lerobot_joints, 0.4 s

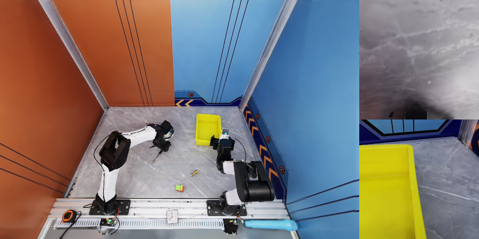R joints 2 85 20 44 15 3, 375 -329 104, 92 -20 -34, -20 -98 4, 94. L joints -36 122 88 -47 1 -2, 351 48 16, 12 -9 -99, -57 -82 0, 53. Camera -132 -68 881, 65 1 -76, 1 -100 -1
{"right_j1.pos": 2.5, "right_j2.pos": 84.6, "right_j3.pos": 19.5, "right_j4.pos": 44.0, "right_j5.pos": 14.5, "right_j6.pos": 2.6, "right_grip.pos": 100, "left_j1.pos": -36.1, "left_j2.pos": 122.1, "left_j3.pos": 88.1, "left_j4.pos": -47.1, "left_j5.pos": 1.2, "left_j6.pos": -1.6, "left_grip.pos": 56}

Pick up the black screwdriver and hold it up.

{"right_j1.pos": 2.5, "right_j2.pos": 84.6, "right_j3.pos": 19.5, "right_j4.pos": 44.0, "right_j5.pos": 14.5, "right_j6.pos": 2.6, "right_grip.pos": 100, "left_j1.pos": -36.1, "left_j2.pos": 122.1, "left_j3.pos": 88.0, "left_j4.pos": -46.9, "left_j5.pos": 1.2, "left_j6.pos": -1.6, "left_grip.pos": 13}
